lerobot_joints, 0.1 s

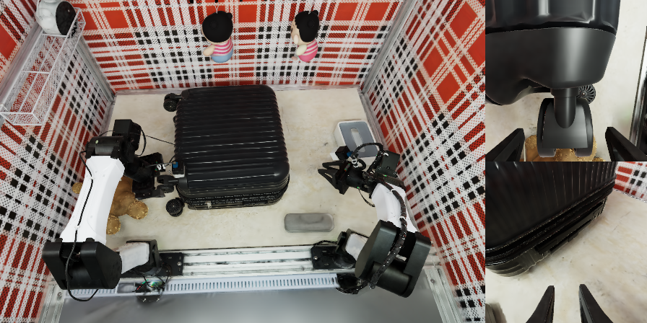R joints -25 61 30 -30 -61 -58, 255 -261 140, 59 69 -43, 76 -66 -2, 27. L joints -1 69 67 -80 17 86, 204 251 188, 12 -28 -95, -99 -4 -11, 76. Camera -166 17 930, 50 -1 -86, -4 -100 -1
{"right_j1.pos": -24.9, "right_j2.pos": 61.3, "right_j3.pos": 29.5, "right_j4.pos": -30.3, "right_j5.pos": -61.0, "right_j6.pos": -57.8, "right_grip.pos": 29, "left_j1.pos": -1.1, "left_j2.pos": 69.0, "left_j3.pos": 66.5, "left_j4.pos": -79.7, "left_j5.pos": 16.7, "left_j6.pos": 85.8, "left_grip.pos": 84}

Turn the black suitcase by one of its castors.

{"right_j1.pos": -24.9, "right_j2.pos": 61.3, "right_j3.pos": 29.5, "right_j4.pos": -30.3, "right_j5.pos": -61.0, "right_j6.pos": -57.8, "right_grip.pos": 30, "left_j1.pos": -1.4, "left_j2.pos": 69.3, "left_j3.pos": 66.5, "left_j4.pos": -80.1, "left_j5.pos": 16.0, "left_j6.pos": 85.3, "left_grip.pos": 85}
